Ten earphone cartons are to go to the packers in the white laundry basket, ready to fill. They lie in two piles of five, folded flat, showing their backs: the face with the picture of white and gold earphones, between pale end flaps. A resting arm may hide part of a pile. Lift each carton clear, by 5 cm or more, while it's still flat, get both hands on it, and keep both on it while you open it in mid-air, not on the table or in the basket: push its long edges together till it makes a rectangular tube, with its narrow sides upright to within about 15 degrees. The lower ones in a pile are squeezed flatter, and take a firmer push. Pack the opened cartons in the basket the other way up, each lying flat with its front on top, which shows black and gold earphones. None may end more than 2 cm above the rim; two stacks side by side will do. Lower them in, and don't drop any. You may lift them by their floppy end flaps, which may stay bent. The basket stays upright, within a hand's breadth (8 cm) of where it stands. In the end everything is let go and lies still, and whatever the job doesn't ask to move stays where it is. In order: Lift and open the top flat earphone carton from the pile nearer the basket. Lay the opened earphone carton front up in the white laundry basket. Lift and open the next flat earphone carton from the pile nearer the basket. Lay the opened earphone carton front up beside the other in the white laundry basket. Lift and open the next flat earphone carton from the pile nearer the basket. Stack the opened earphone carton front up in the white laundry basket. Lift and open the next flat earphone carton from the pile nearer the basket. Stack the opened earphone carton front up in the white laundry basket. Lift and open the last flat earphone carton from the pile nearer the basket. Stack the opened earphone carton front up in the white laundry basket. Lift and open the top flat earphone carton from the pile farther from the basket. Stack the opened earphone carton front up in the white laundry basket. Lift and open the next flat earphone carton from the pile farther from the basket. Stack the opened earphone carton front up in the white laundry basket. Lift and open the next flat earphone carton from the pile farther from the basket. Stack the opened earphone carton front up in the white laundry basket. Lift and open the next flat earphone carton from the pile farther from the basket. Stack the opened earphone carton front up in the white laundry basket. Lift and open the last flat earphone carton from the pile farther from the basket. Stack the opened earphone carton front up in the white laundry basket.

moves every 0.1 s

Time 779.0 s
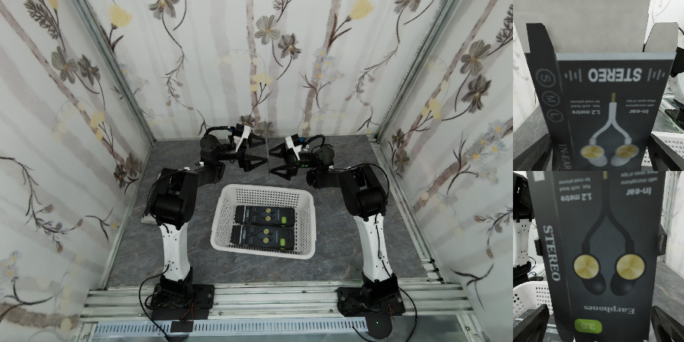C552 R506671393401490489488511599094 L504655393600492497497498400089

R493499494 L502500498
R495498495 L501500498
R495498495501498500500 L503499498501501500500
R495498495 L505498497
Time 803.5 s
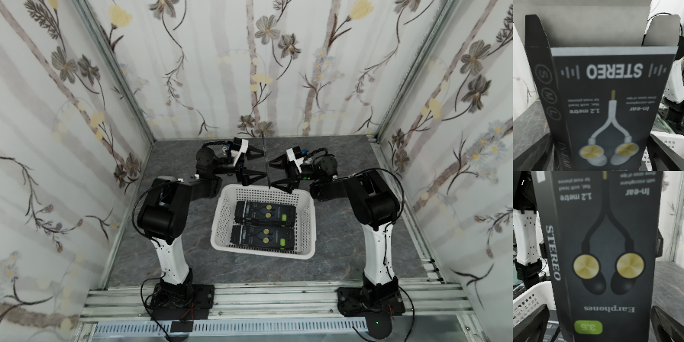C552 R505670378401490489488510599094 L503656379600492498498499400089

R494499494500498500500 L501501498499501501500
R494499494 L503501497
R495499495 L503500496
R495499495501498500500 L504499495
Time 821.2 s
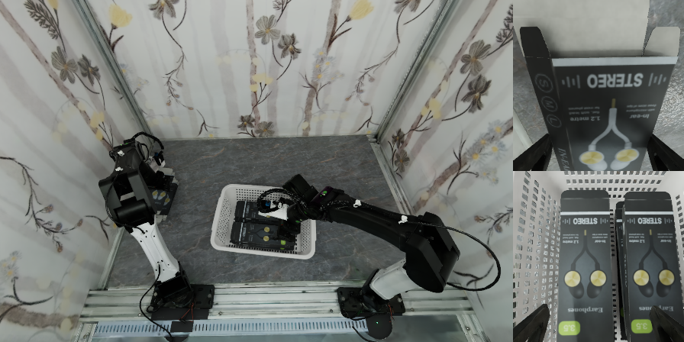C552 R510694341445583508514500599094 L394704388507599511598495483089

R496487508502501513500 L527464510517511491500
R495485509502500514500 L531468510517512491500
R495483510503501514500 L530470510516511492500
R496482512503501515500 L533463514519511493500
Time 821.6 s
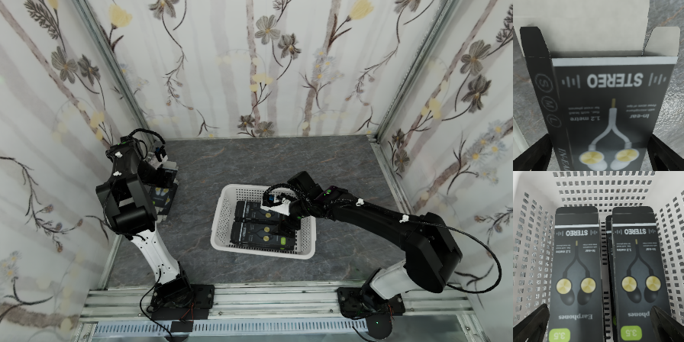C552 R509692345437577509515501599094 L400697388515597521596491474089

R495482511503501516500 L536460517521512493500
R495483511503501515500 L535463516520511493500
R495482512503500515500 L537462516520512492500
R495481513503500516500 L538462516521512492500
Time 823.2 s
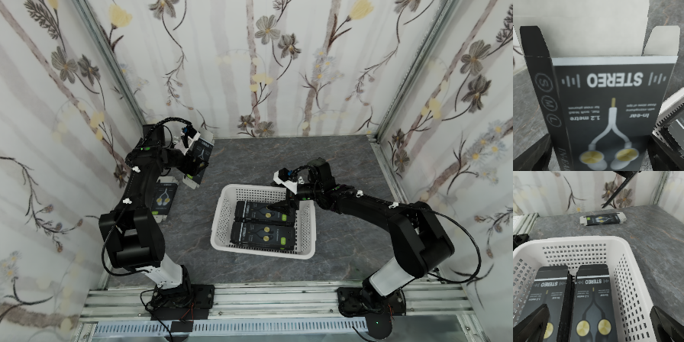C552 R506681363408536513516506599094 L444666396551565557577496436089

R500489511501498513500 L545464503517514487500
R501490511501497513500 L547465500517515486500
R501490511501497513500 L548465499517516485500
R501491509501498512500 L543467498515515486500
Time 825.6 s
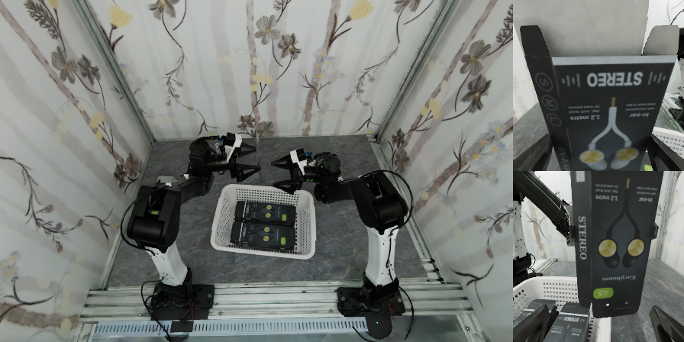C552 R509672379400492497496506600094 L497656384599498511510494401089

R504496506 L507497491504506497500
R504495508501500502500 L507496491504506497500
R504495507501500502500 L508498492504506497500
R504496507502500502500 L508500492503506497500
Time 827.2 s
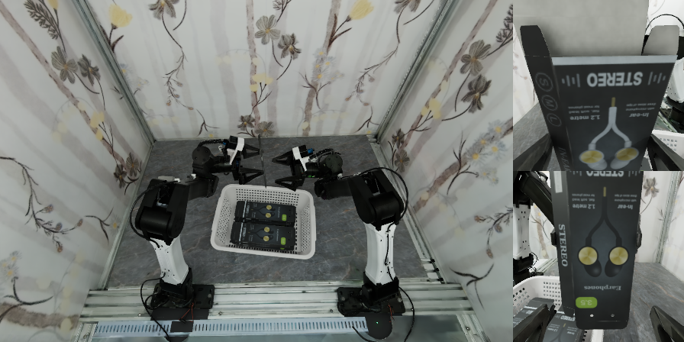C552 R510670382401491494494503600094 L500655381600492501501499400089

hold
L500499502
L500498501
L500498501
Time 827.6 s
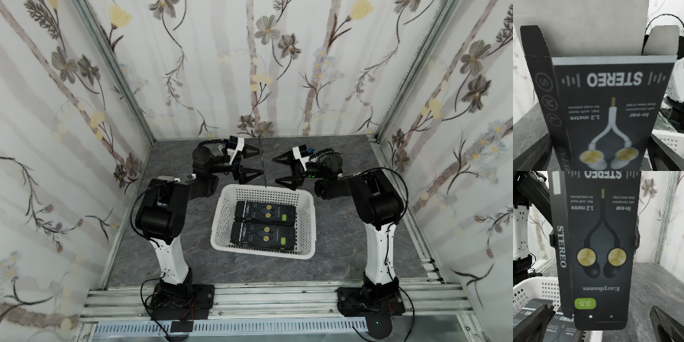C552 R510670382401491495494503600094 L500655381600492501501499400089

hold
hold
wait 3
R496501496498498500500 L502500499
R493501493497497500500 L505500497499501500500
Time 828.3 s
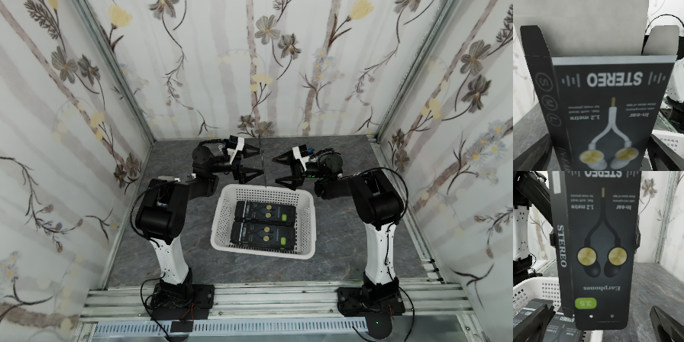C552 R510670382401490495494504600094 L500655381600492501501499400089

R490501491497496500500 L506500496
R492501493497497500500 L505499496
R490501492497496500500 L503499497500501500500
R489501491497496499500 L503499498
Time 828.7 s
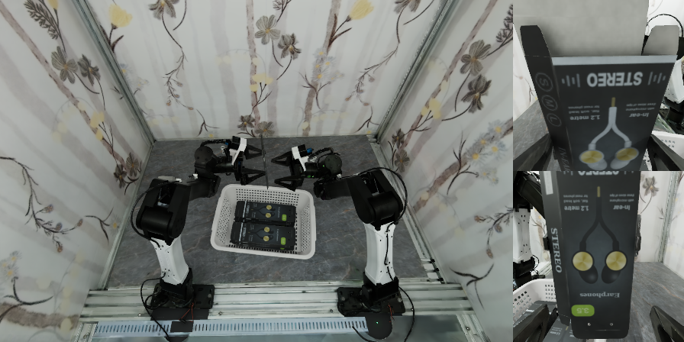C552 R509670381401490494493507600094 L502655380600492499499498400089

R488501490497496499500 L504499497
R489500491497496499500 L504499496
R490500492498496500500 L503498497501501500500
R492500493498497500500 L502498498
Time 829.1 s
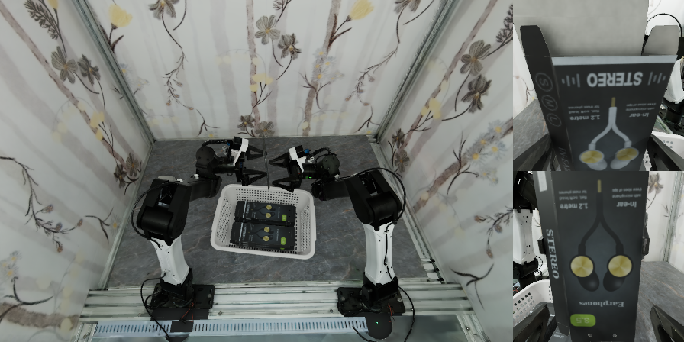C552 R508670380401490492491509599094 L503656379600492498498497400089

R493499494 L501498498
R494499495 L501498499
R495499495 L500498499
R495499495 L500498499
R495499495 L500498499
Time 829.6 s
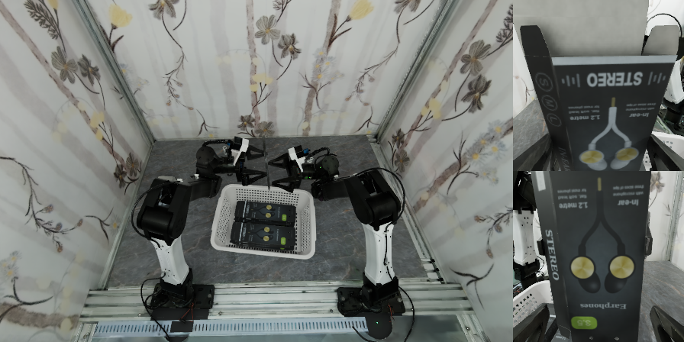C552 R507670379401490491490510599094 L503656379600492498497497400089

R496499496 L500498499
R497499497 L500498499
R499500499 L500498499
L500498499
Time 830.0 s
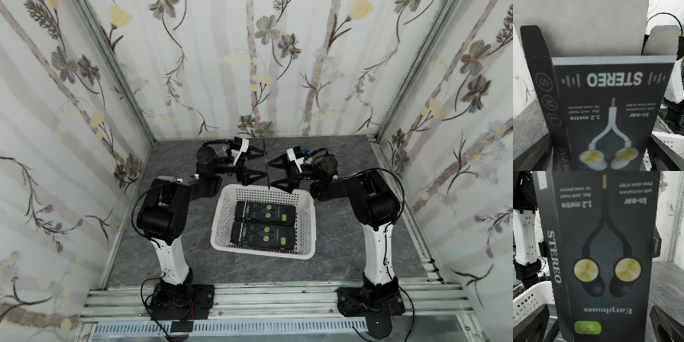C552 R506670379401490490489510599094 L503656379600492498497498400089

L500498499
L500498499
L500498499
L500498499
R497500497500499500500 L500498499
R495500496 L500498499
R495500495500498500500
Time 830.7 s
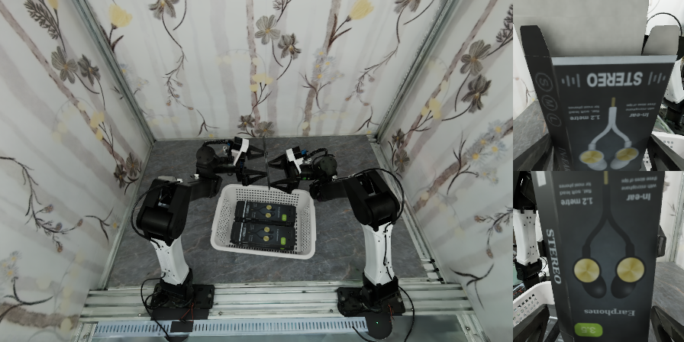C552 R505670378401490489488510599094 L503655378600492497497498400089

R494500495 L502500498
R495500495500498500500 L504501497499501500500
R496500496 L504501498
R496500496 L503502498
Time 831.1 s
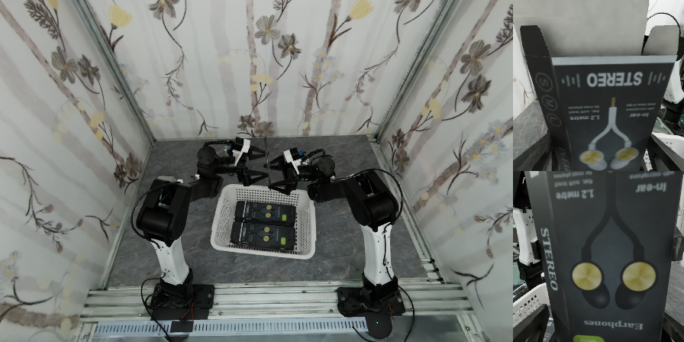C552 R503670376401490487486510599094 L504655377600492496496499400089

R496500497500499500500 L503502498499501500500
R497500498498499499500 L502502499
R499500499496499499500 L502501499
R500500500496499499500
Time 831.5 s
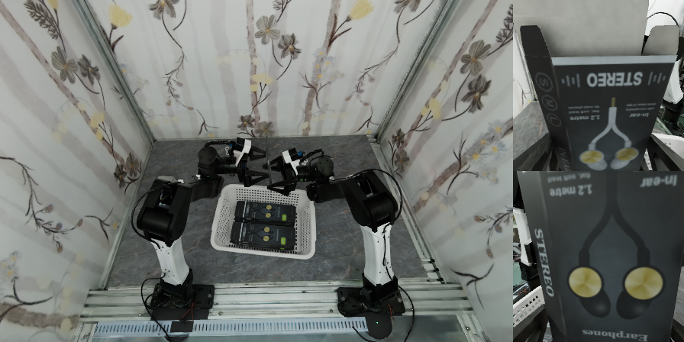C552 R502670375401490486485511598094 L505655377600492495495499400089

R500500500497500499500
hold
hold
hold
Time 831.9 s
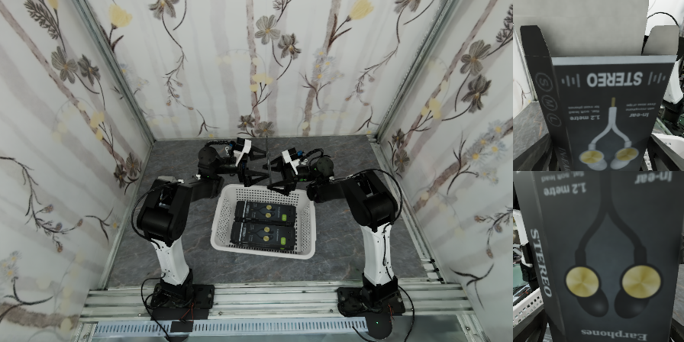C552 R502670375401490486485513598094 L505655377600492495495499400089

hold
hold
R501498500
R501498499
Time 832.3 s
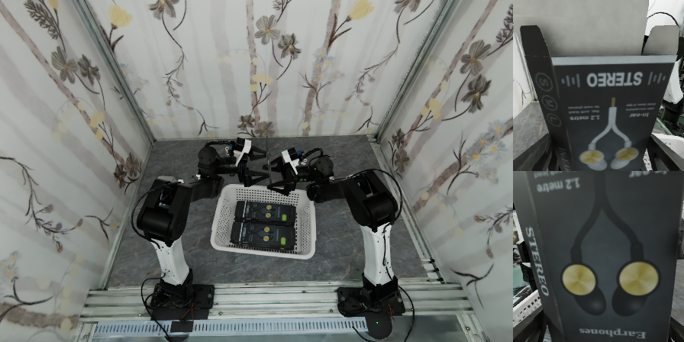C552 R502671376401491486485514598094 L505655377600492495495499400089

R501497499
R501497499
R501496500
R501496500
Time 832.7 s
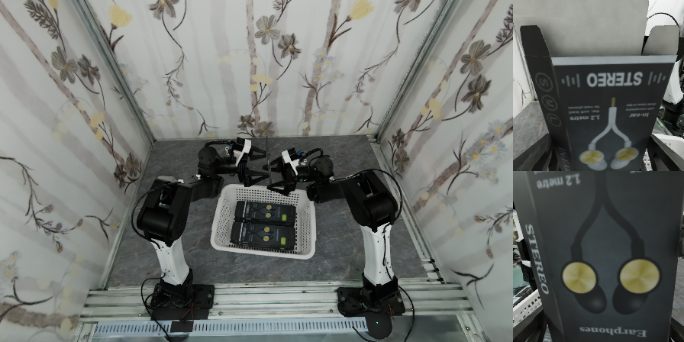C552 R502671375401491486485515598094 L505655377600492495495498400088

R501496500501500501468
R500497500501500501468 L500501500
R499497499500499501475 L501502499500500500482
R498497498500499500492 L502502498500501500483
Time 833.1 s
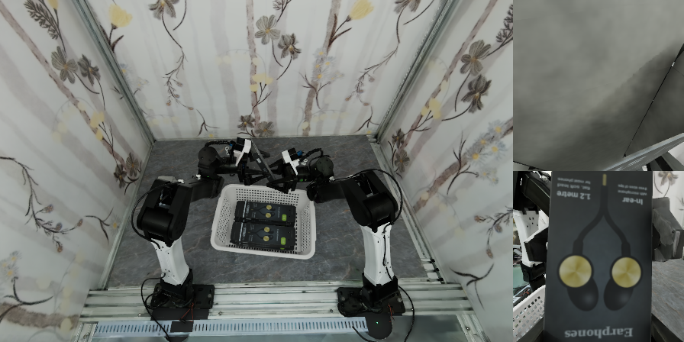C552 R502671375401491486485514598070 L505655377600492496496498400076

R498498498503499501492 L502502498500501500491
R498499499506500501492 L502502497
R498499499506500501490 L502503498
R498499499505500501490 L501503498
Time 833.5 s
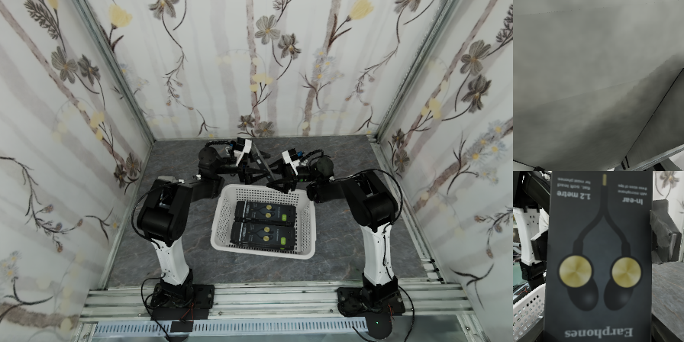C552 R502670375401491486485510598070 L506654377600492495495499400071

R498499499503500501490 L500503499
R498499499 L500503500
R498499499 L500503500
R498499499 L500503500
R498499499 L500503500
L500503500
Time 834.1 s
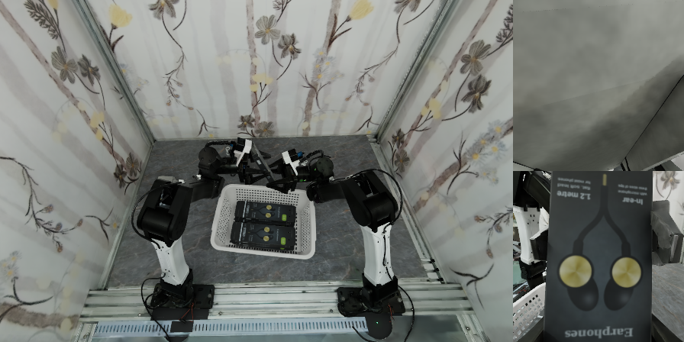C552 R502670375402490486485509598070 L506654376600492495495499400071

L500503500
L500503501
L500502501
L500502501
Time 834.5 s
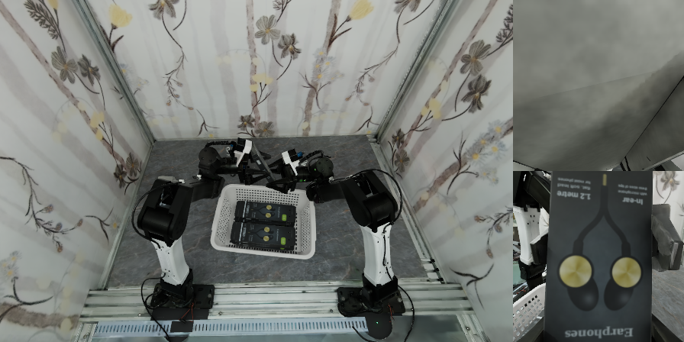C552 R502670375402490486485509598070 L506655376600492494494499400071

hold
hold
L499501501499499500524
L499501501499499500524
R501500499500501499490 L488502502499499500513
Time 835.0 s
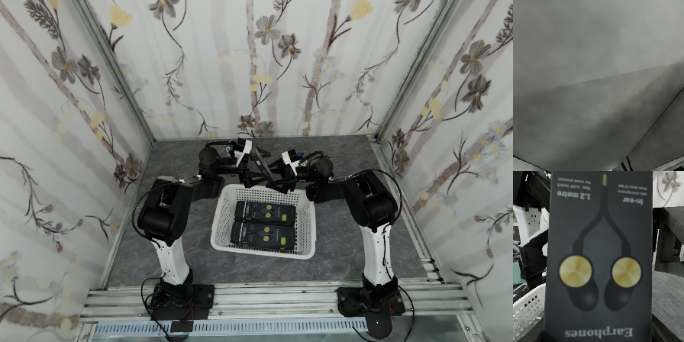C552 R502670374402490485485507599070 L506655376600492494494499400094

R502499498 L478502502
R502498495498503497490 L466504502497497501500
R502496492497505496490 L457505502496495502500
R502498494497505497490 L469502498497497502500
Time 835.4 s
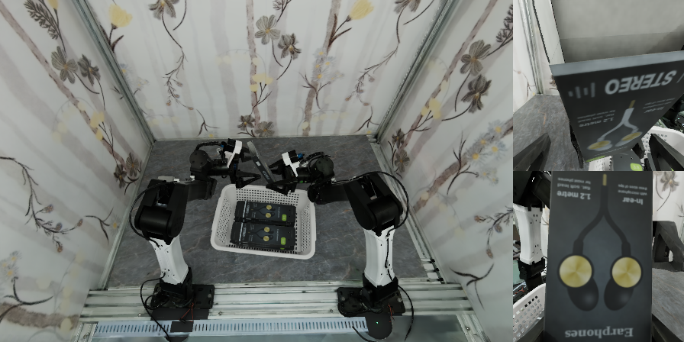C552 R502668372401491487487506599070 L496659379600493500500493400094

R502498494499505496490 L468501499496494503500
R503504496497506495490 L468500497496491503500
R503507496495506494490 L468501496495490504500
R503506494496506494490 L464507502495488504500
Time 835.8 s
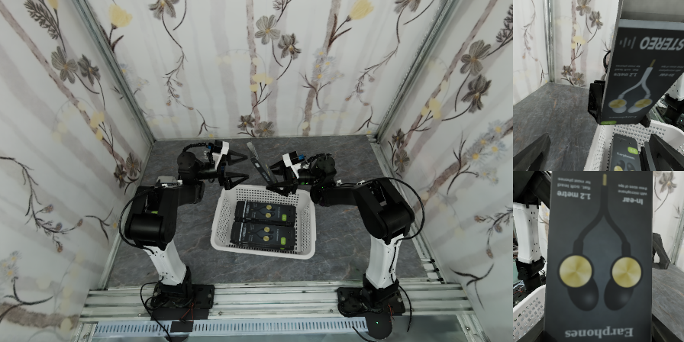C552 R502666370401494491491505599070 L486660380599496511510486402094

R503508494496507494490 L464513506495487504500
R504510494495507493490 L465518506494487504500
R504511494496507493490 L465519507494486504500
R504511495496506492490 L465518507495486505500
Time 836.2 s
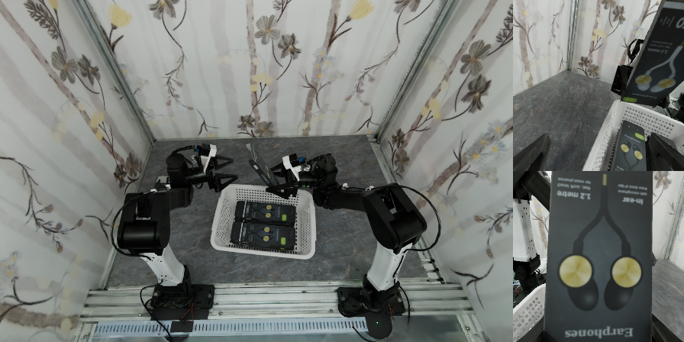C552 R503666368400499497497505600070 L474667383597502525525477406094

R505512494496506492490 L465518507496486505500
R505514493496505491490 L465520507496486506500
R506516492496505491490 L465522507495486507500
R506516492496505491490 L466521506495486507500
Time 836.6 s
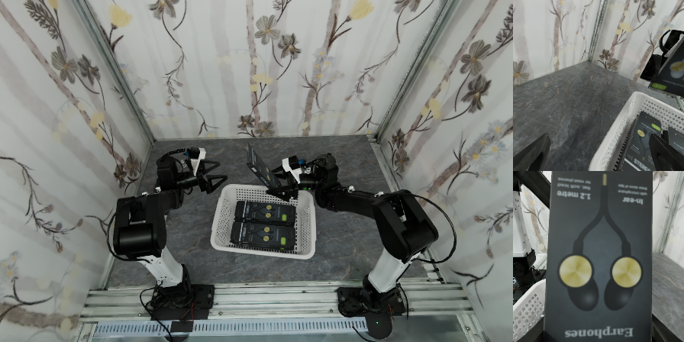C552 R503666366400504501501504600070 L464674387592508539540472413094

R506517492496505490490 L465521505495487508500
R506517492496504489490 L465521505495487509500
R506517492496504489490 L466520505495488509500
R507519491496504489490 L466518506495489510500
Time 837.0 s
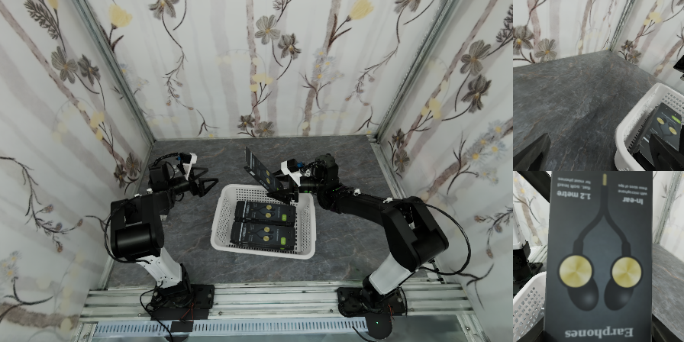C552 R504668364401513507507503600070 L451684389583521552556466424094

R507520491496504488490 L464517508495489511500
R507519491496503489490 L466515508495490510500
R507520491496502487490 L465519507492490511500
R508521490496502486490 L465523505490490511500
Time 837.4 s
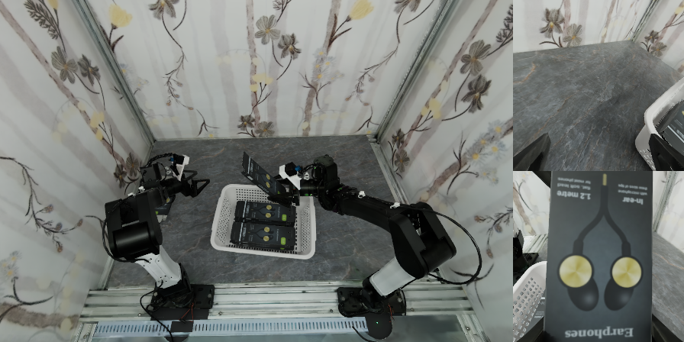C552 R505672362403523510511503599070 L440690392573533560568466435094

R507517491496502488490 L470519504491492510500
R507514493497502487490 L468519503489491511500
R507512494498502486490 L465520503488491512500
R506509495498501488490 L471514503490493510500
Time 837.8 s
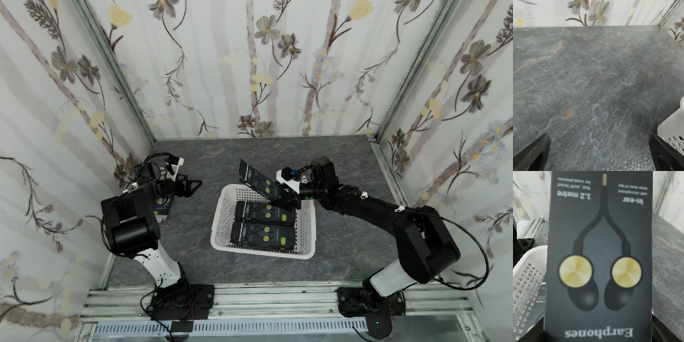C552 R507677361407535512514503599070 L430697393562548562578467447094

R507511494498501486490 L469515501488493511500
R508514493498500484490 L468517499486493512500
R509515493497500482490 L463517499483492514500
R510516492497500481490 L461518497481492515500
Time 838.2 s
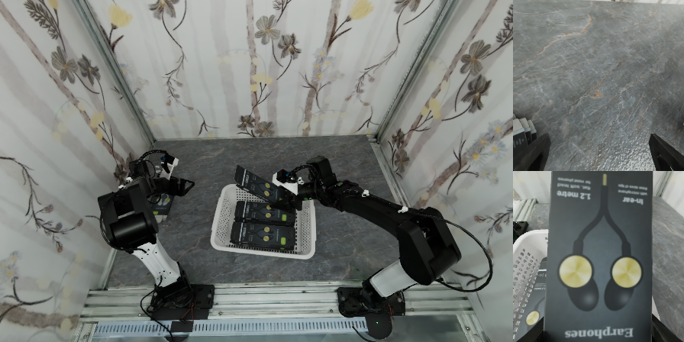C552 R508680360414549513515500599070 L420703395550564558586470459094

R511518493496500480490 L463517494479493515500
R511520493495500480490 L465516491478493515500
R511521493494499480490 L468515489478494515500
R511525494493499479490 L470514487477494514500
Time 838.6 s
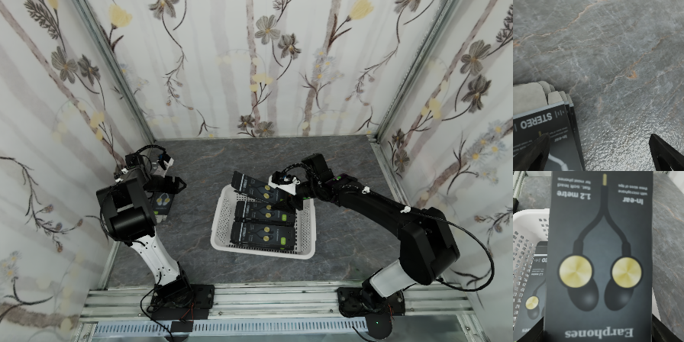C552 R509682359423562514515496599070 L409708395535581547593477471094

R511527494492499479490 L472511486478494513500
R512526494492499480490 L474509486478494513500
R511523494493499482490 L478507485479495512500
R511521494493499483490 L480506485480495511500
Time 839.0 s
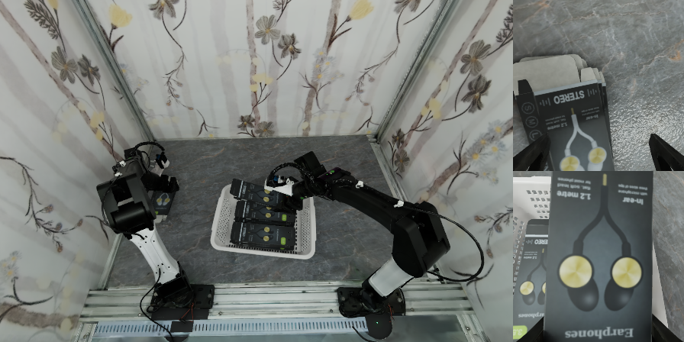C552 R511686360435575512514496599070 L400711393520593531597485481094

R510519494493499485490 L484505485481495510500
R509518494493499486490 L487504486481495509500
R508515494493500490490 L493501489486496506500
R507514494493500491490 L494500489487496505500
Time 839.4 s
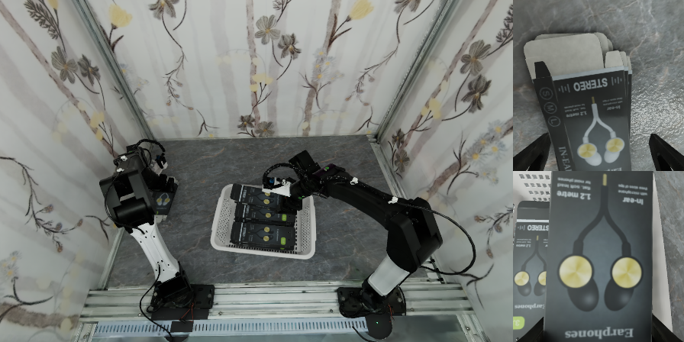C552 R512689359444582511513496599070 L395713391510598517599492486094

R507513495493500492490 L495500488488496505500
R505511496494500493490 L495499491490496504500
R505512495494499493490 L496500492490496504500
R505512494494499493490 L497501492490496505500
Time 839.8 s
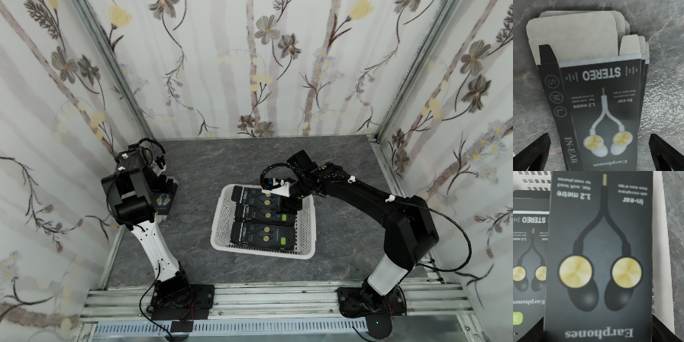C552 R513691360449585510513496599070 L393714389504600508599497490094

R505512495493499492490 L498502494490495505500
R505513495493499492490 L499503494491495505500
R505511495494500494490 L500501495494496503500
R505510494494500496490 L500499495496497501500
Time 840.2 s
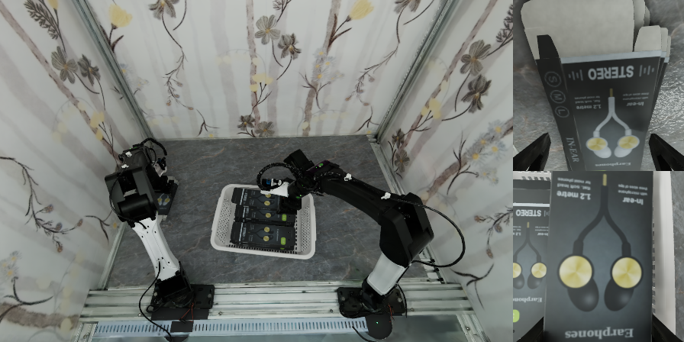C552 R513692360453588509512496599070 L392716388499600501600501492094

R504509493494500497490 L501496497498498500500
R503508493494500498490 L502496498
R503508494494500498490 L502496498
R503508494494500498490 L502496499
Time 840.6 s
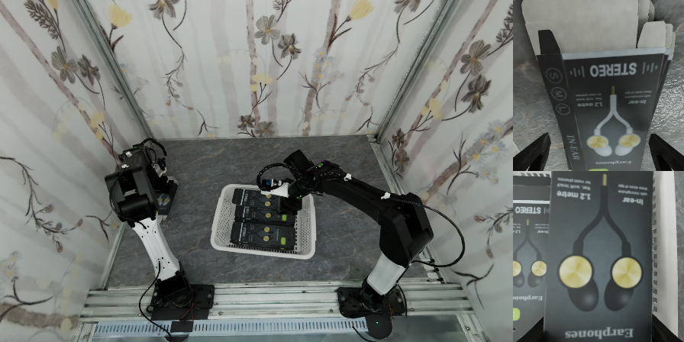C552 R514693360454589508512497599070 L392716387499600500600501493094

R502507494495500498490 L502497499
R501504496496500499490 L502498499
R500500498 L502499499
R499498499
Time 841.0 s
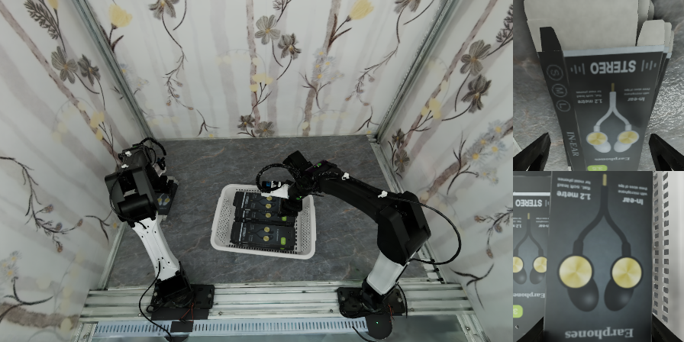C552 R515694359456590505512500599070 L392716387499600499600501494094

R499498500
R499499500
hold
hold
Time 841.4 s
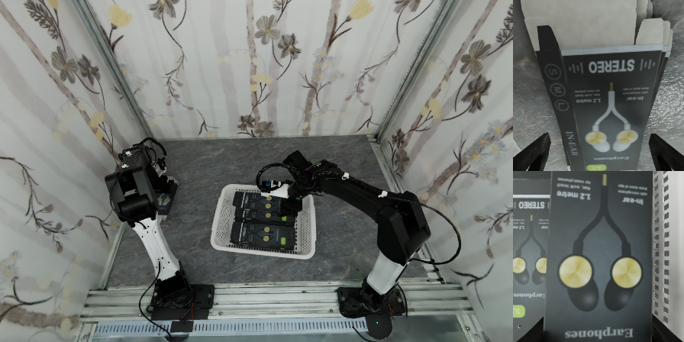C552 R514694358456590504512501599070 L392716387499600498600501494094

hold
hold
hold
R500507500 L502501501500497500500
R500512500 L503502501500494499500
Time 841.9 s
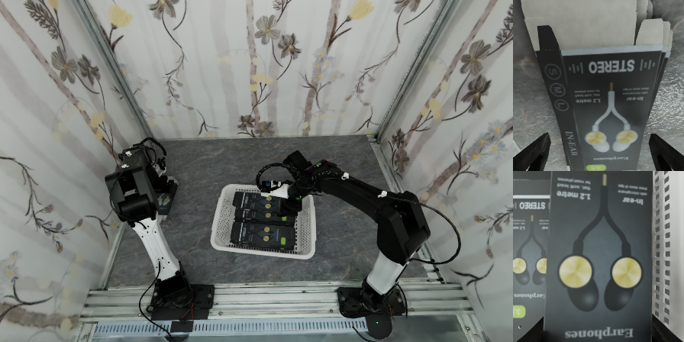C552 R514694358455589504511501599070 L392716387499600499600501495094

R500513500 L502502501500494499500
R501517499 L501503500500496499500
R501518499 L500503500
R501518499 L500504500
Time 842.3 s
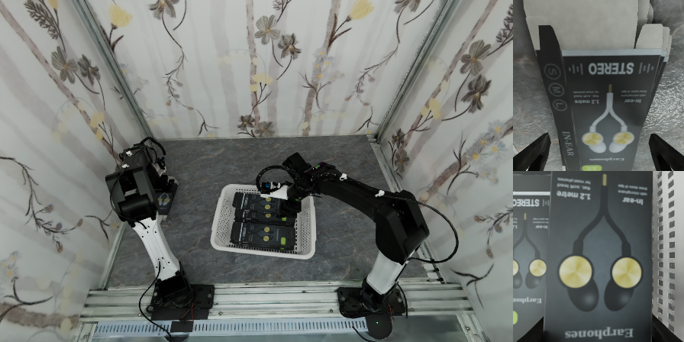C552 R514697359455589504512501599070 L393716387500600499600500499094

R501517498 L500505500
R502516498 L500506500
R502512498 L500509500
R502509499 L500512500
